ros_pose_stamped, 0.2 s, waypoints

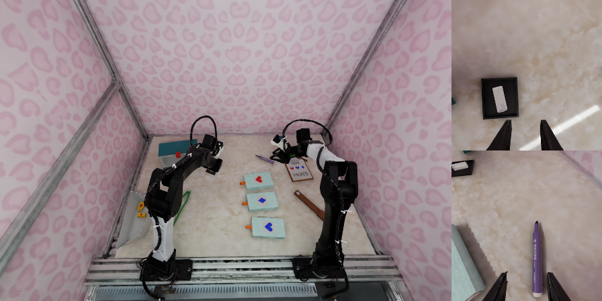R 515 -198 85, 34 67 -66, 87 -49 -5, 39. L 453 114 78, 35 -25 -90, -46 -88 7, 29. Camera -112 66 893, 64 0 -77, -1 -100 0
right_pose: {position: {x: 0.5154, y: -0.1985, z: 0.0850}, orientation: {x: -0.792, y: -0.449, z: -0.344, w: 0.229}}
right_gripper: {position: 0.0388}
left_pose: {position: {x: 0.4525, y: 0.1138, z: 0.0776}, orientation: {x: 0.948, y: -0.227, z: 0.207, w: 0.084}}
left_gripper: {position: 0.0294}

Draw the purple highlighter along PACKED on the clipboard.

right_pose: {position: {x: 0.5297, y: -0.1968, z: 0.0760}, orientation: {x: -0.791, y: -0.445, z: -0.362, w: 0.211}}
right_gripper: {position: 0.0378}
left_pose: {position: {x: 0.4614, y: 0.1316, z: 0.0678}, orientation: {x: 0.965, y: -0.185, z: 0.178, w: 0.046}}
left_gripper: {position: 0.0306}
